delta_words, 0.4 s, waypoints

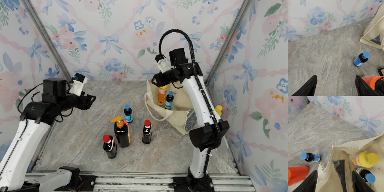R 74 529 551, -49 71 51, 80 12 59, 56. L -273 530 438, 30 59 75, 93 2 -38, 65. Camera 856, 0 77 64, 100 0 0

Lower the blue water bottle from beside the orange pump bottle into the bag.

R left 116 down 62 near 59 tipnear 7 ccw 5 tipright 13 open 1 L right 0 tipaway 0 close 1
